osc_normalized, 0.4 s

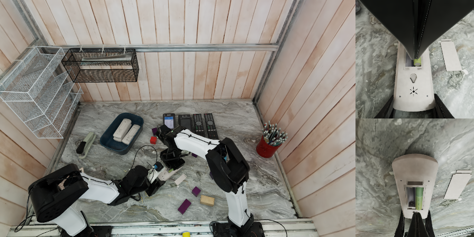R 263 -30 50, -10 20 -97, -78 -63 -4, 0. L 228 17 13, 48 -61 -63, -79 -61 0, 49. Camera -138 -68 891, 64 -1 -77, -2 -100 -1

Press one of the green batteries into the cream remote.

[0.004, 0.000, -0.040, -0.025, 0.016, 0.000, 1.00, 0.000, 0.000, 0.000, 0.000, 0.000, 0.000, 0.10]
